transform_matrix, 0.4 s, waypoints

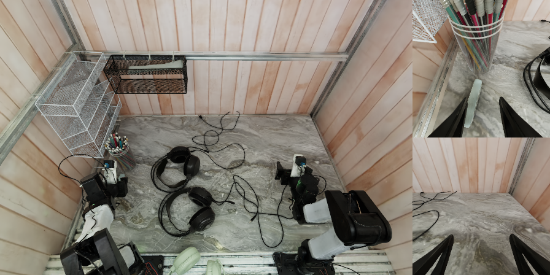R 364 -318 98, 97 -7 -21, -6 -100 3, 94. L 306 409 84, 79 4 -61, 5 -100 0, 53. Camera -108 55 889, 62 -1 -79, -1 -100 0
right matrix: 0.216 -0.063 0.974 0.364 0.020 -0.997 -0.069 -0.318 0.976 0.034 -0.214 0.098; gripper: 0.094
left matrix: 0.610 0.046 0.791 0.306 0.025 -0.999 0.039 0.409 0.792 -0.004 -0.611 0.084; gripper: 0.053

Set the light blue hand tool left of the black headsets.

left matrix: 0.791 -0.126 0.598 0.264 -0.095 -0.992 -0.084 0.431 0.604 0.010 -0.797 0.071; gripper: 0.052
